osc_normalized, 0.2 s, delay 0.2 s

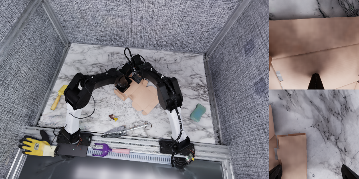R 479 -59 34, 47 -3 -88, 72 -56 41, 90. L 370 34 15, 22 -19 -96, 74 -61 29, 0. Camera -106 -50 915, 46 3 -89, 9 -100 2

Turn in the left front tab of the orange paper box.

[-0.018, 0.018, -0.027, 0.137, 0.121, 0.006, -0.76, 0.000, 0.000, 0.000, 0.000, 0.000, 0.000, 1.00]
